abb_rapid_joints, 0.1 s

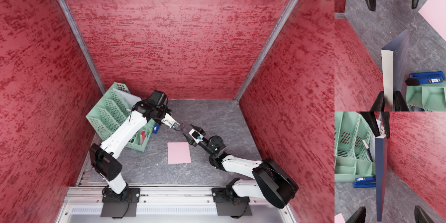R joints 33 76 20 56 -11 -26, 307 -76 200, 73 68 -2, 61 -65 45, 61. L joints -32 97 101 -56 11 101, 356 43 270, 42 -48 -77, -53 56 -64, 12. Camera -120 64 894, 64 -1 -77, 0 -100 1
T_ROB_R: MoveAbsJ [32.8,75.7,19.5,55.5,-10.7,-26.2], vmax, fine, tool0;
T_ROB_R: g_MoveTo 60.7;
T_ROB_L: MoveAbsJ [-31.9,96.9,101.2,-55.7,11.0,101.4], vmax, fine, tool0;
T_ROB_L: g_MoveTo 11.8;

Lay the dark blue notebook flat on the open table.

T_ROB_R: g_MoveTo 59.7;
T_ROB_L: MoveAbsJ [-31.8,95.9,103.0,-55.0,10.3,101.4], vmax, fine, tool0;
T_ROB_L: g_MoveTo 0.0;
